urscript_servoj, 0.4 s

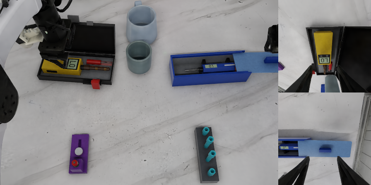R joints -10 117 101 -56 -6 -13, 463 -372 115, 32 4 -95, 7 -100 -2, 68. L joints -11 140 134 -82 2 -95, 470 210 77, 1 -5 -100, 100 -10 1, 61. Camera 10 -4 703, 47 1 -88, 0 -100 -1
servoj([-0.1778, 2.0374, 1.7619, -0.9722, -0.0974, -0.2232]) # right
rq_move(68) # right
servoj([-0.1930, 2.4477, 2.3414, -1.4389, 0.0376, -1.6614]) # left
rq_move(88) # left

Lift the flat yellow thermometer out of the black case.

rq_move(69) # right
servoj([-0.1933, 2.4375, 2.3260, -1.4362, 0.0376, -1.6613]) # left
rq_move(91) # left
